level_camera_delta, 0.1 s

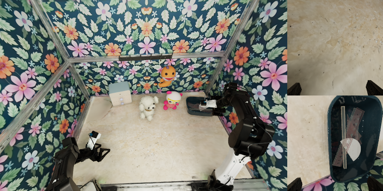R 459 668 496, -8 92 37, 13 -36 92, 91. L -267 733 252, 58 66 47, 80 -38 -46, 91. Camera 824, -2 73 69, 100 3 0

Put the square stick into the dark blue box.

done
